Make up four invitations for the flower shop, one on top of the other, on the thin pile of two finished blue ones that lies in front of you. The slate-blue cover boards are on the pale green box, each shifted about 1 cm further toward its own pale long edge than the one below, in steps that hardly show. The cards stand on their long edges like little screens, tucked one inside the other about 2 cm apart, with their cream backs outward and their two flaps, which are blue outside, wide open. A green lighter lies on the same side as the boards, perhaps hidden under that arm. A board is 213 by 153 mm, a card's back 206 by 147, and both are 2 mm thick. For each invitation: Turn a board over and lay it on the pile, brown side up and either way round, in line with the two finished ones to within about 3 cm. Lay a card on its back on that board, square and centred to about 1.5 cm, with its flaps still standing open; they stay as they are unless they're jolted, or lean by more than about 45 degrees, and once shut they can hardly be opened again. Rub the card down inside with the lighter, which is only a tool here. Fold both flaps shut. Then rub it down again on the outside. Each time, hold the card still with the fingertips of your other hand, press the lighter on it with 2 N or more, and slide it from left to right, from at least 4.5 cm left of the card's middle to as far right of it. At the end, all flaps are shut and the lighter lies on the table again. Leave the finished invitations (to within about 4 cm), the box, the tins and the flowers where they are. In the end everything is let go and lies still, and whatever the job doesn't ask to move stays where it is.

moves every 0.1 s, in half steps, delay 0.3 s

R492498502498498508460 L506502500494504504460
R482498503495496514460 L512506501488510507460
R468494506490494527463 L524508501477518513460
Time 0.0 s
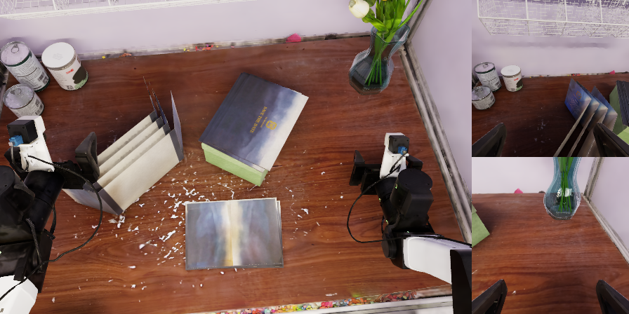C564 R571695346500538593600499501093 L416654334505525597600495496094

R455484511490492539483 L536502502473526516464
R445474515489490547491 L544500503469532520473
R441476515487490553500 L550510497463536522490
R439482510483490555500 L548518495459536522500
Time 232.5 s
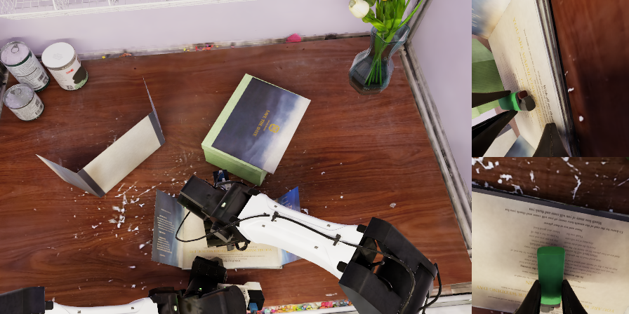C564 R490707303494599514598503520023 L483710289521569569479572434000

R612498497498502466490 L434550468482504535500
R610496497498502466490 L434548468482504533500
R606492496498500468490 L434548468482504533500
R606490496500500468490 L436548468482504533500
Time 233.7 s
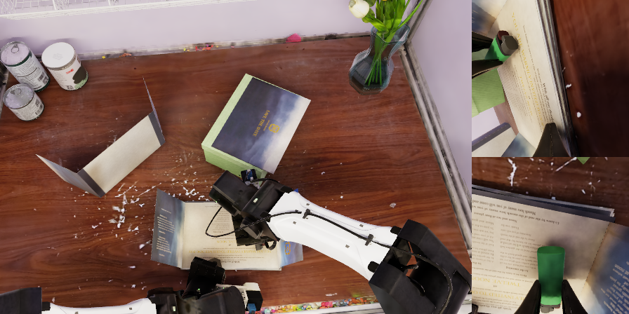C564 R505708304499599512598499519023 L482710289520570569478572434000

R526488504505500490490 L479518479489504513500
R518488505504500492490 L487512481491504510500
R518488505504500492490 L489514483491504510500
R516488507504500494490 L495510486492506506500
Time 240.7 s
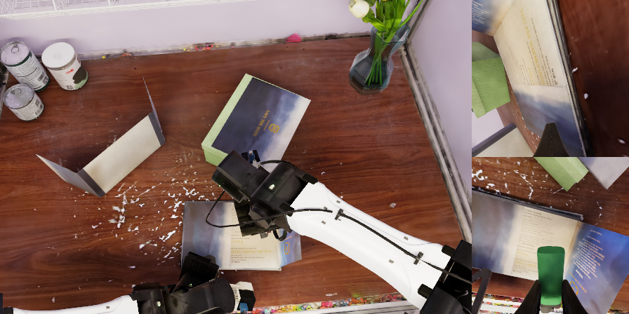C564 R506686305496598518597499525023 L480706290524571567473571434000

R587462491504494502490 L559456512510498467500
R599480486 L557458513510498467500
R571486486 L553458511510498469500
R561494486500494502490 L545464511510498473500
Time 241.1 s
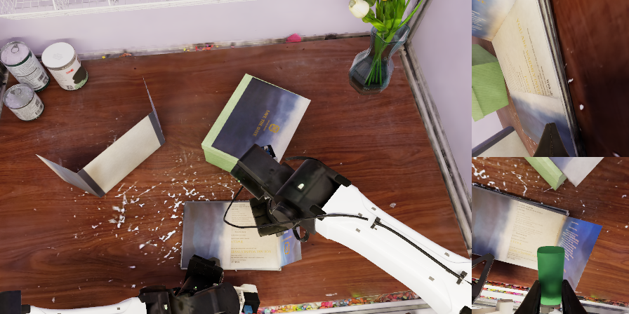C564 R514678304495598520596499528023 L482708289524570567474571435000

R563506486498494502490 L540468508508498474500
R575516484498494502490 L536474508507498478500
R563530490500496504490 L526482506505498484500
R540546494502494508490 L516488503503498490500
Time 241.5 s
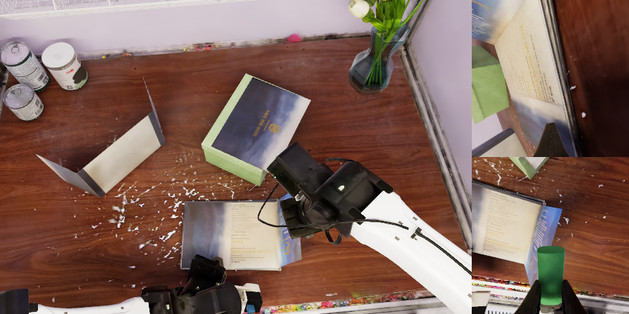C564 R527678302498598518596497528023 L483709289526569567476572435000

R490552501502494508490 L510492501502498492500
R449548509501494510490 L504500498500498496500
R433530520505496512490 L500502498500500498500
R419514519505500512490
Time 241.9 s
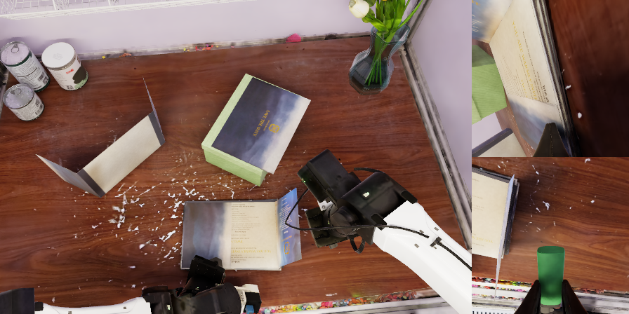C564 R539686299502599514596495528023 L483710289525570567475572435000

R413496521505504512490 L502502496
R421482521507506510490 L504500496
R414480523507506512490 L506500496
R415482519503506510490 L506500496
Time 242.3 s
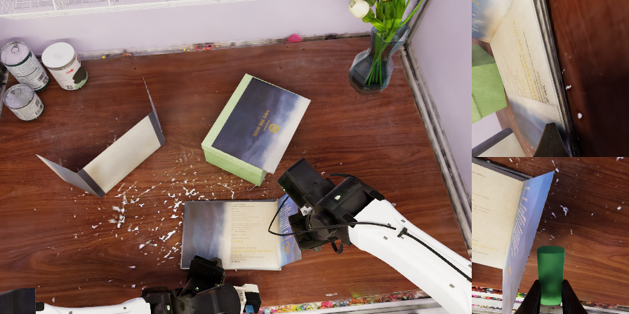C564 R531693300501599512595495532023 L483710289525569568476572435000

R433480516503506510490 L506500496
R429492514504506508490 L506500496
R429504508504506508490 L504500496
R441502509504506506490 L502500496
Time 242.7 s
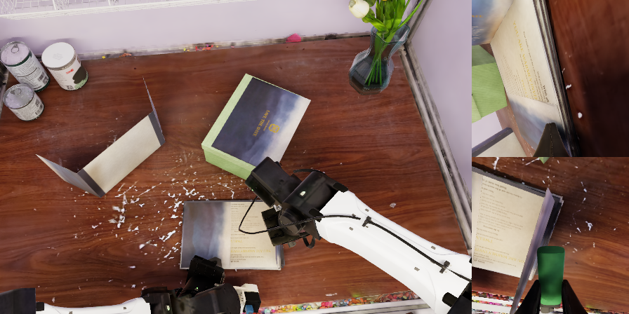C564 R518693303499599513595497532023 L482710289525569568476572435000

R437508510506508508490
R431508512506510508490
R437504514508508508490
R425500512508510508490
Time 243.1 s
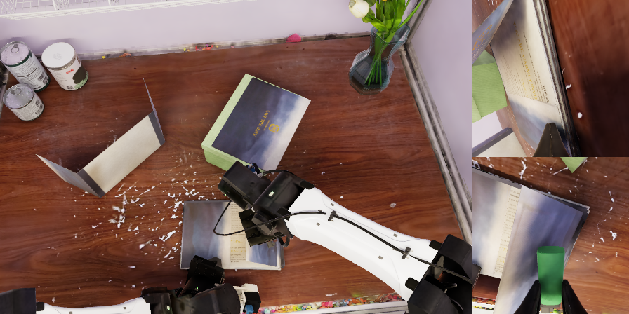C564 R509697302499599512595497532023 L482710289525569568476572435000

R421492511508516508490
R407486513508518508490
R405488508506520506490
R414490505504522504490
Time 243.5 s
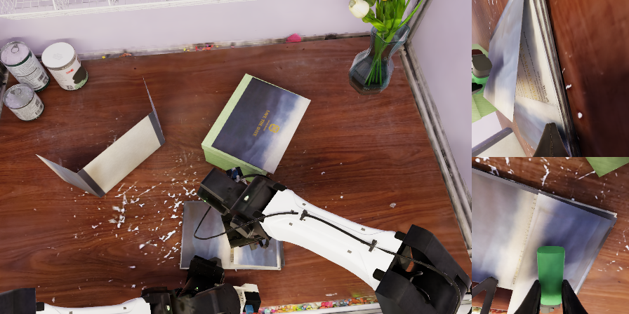C564 R499700302498599512595498530023 L482710289525569568476572435000

R424490503502522502490
R438496502502520502490
R454500503502518500490
R470502502502514498490
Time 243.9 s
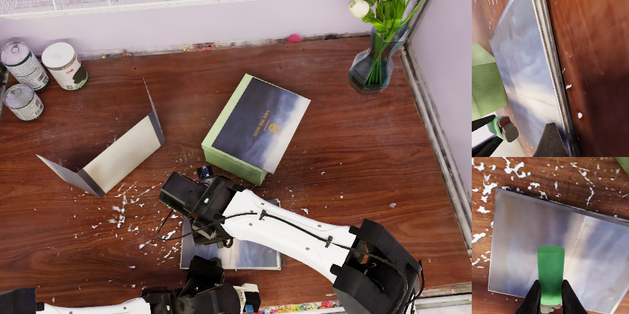C564 R482701303496599514597501524023 L482710289525569568476572435000

R486506505502512498490
R496508506504508500490
R502502506504506500490
R500504508504504500490
